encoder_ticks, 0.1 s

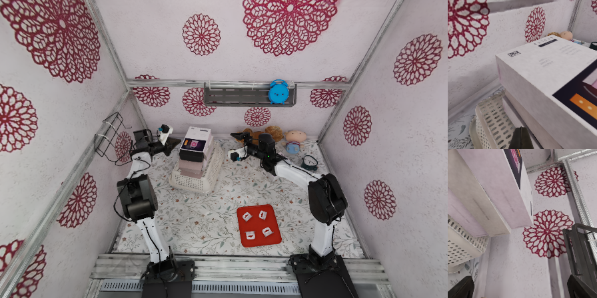R joints 24 111 81 18 -27 -78, 489 11 264, 60 78 -17, 31 -3 95, 84. L joints 15 121 99 -16 63 33, 542 290 233, 56 -78 -27, -81 -59 2, 0. Camera -119 87 937, 65 -3 -76, -5 -100 0
2326,3316,2973,2258,1744,1160,84,2214,3426,3173,1870,2766,2425,0

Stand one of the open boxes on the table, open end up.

2358,3373,3054,2289,1707,1094,83,2214,3426,3173,1870,2766,2425,0
